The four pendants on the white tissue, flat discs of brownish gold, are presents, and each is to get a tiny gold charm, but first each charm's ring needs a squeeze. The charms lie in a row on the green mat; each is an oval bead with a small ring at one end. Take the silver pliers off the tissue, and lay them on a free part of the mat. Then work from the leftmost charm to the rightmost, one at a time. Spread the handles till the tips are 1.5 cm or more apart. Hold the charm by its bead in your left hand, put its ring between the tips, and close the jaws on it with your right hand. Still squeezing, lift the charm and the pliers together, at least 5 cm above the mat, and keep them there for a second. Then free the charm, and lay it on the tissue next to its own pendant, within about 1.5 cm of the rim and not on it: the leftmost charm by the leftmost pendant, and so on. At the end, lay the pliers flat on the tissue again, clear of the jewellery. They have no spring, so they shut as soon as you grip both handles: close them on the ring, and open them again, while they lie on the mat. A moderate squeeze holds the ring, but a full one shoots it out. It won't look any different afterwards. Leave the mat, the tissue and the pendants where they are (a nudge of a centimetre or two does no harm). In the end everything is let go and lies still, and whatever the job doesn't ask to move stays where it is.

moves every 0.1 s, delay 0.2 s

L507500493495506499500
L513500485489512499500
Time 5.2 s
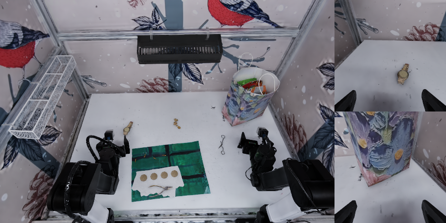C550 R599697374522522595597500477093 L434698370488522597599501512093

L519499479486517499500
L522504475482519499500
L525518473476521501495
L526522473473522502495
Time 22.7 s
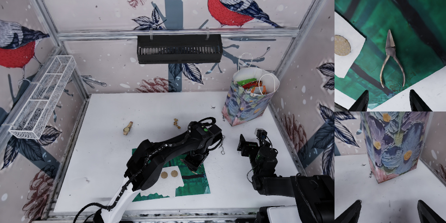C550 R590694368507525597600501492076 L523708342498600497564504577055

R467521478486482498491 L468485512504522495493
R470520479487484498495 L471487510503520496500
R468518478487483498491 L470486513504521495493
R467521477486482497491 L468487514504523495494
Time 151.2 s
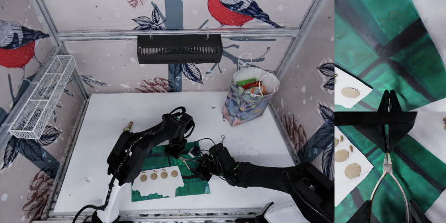C550 R528715344443571541559501581055 L509713355508600497553498585004

R502514498 L503514498
R502514498 L503514498
R503513498 L502513498
R503511498 L503512497
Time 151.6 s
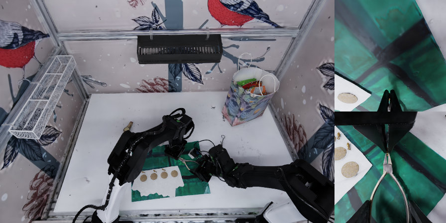C550 R528717344442571541559501581055 L509716355507600498553498585004

R503509498 L503510497
R503508498 L502509497
R503508498 L502509497
R503508498 L502509496
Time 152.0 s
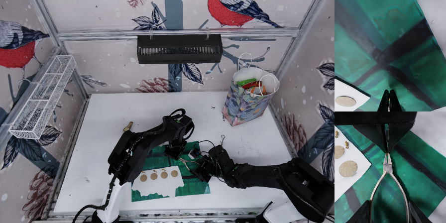C550 R528718344442571541559501581055 L509716356508600498553498585004

R502507498 L502508496
R502504498 L501505497
R501502499 L500503498
L500501499
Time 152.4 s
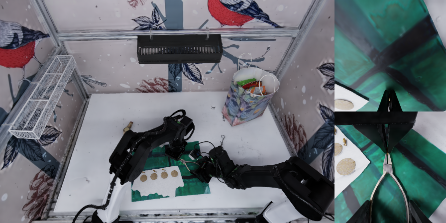C550 R528720343443571541559501581055 L510718355508600496553499585004

hold
hold
R500500500501500500506
R500500500501500500506
hold
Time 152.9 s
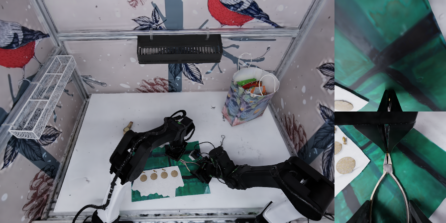C550 R528719344442570542559501581059 L511718355508600497554498584004

R503504497 L496500500
R504506496498500497500 L494500500
R504507496497500497500 L494500500
R504506496497500497512 L494500500
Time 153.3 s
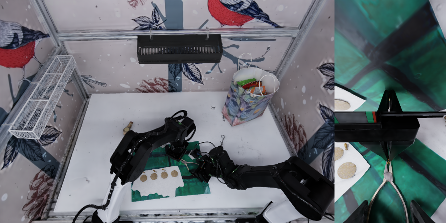C550 R527718344441568543559500581060 L512718355509600497554497584004

R504506497498500497512 L495500500
R503504498499500498507 L496500499
R502502500 L497500499
L498500499
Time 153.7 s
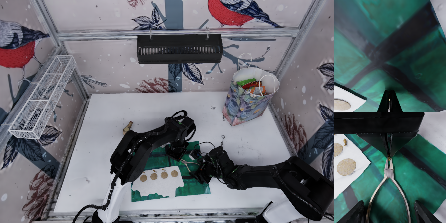C550 R528719343442571541559501581072 L511718355509600497554498584004

hold
hold
hold
L499499502
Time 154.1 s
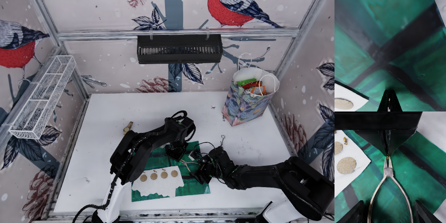C550 R528720343442571541559501581072 L511718354508600496554499584004

L498497503
L497494504
L496491505
L496487506
L497483507
L499474506502502499500
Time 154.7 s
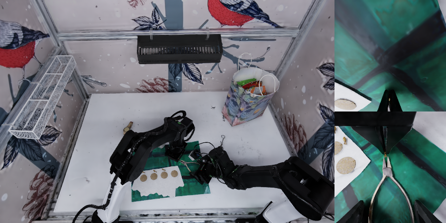C550 R528720343443571541559500581072 L509718354506600494552502585004

L500467503503502498500
L499468489504502500500
L497472478505502502500
L495475475506502502500
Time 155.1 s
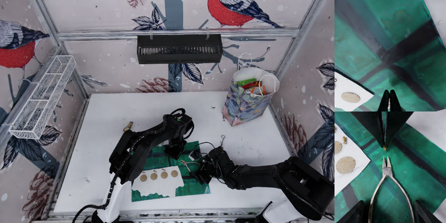C550 R528720343443571541559500581072 L508715354505600493552503585004

L497483475507501502500
L497491482507500501500
L498496489507499501500
L501496496508500499500
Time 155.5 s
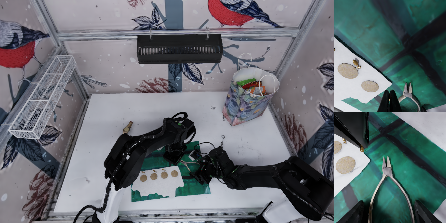C550 R528720343443571541559500581072 L506712344501600493554505584004

L504492501508500498500
L505492504508500497500
L506492507507500496500
L505495506507500496500
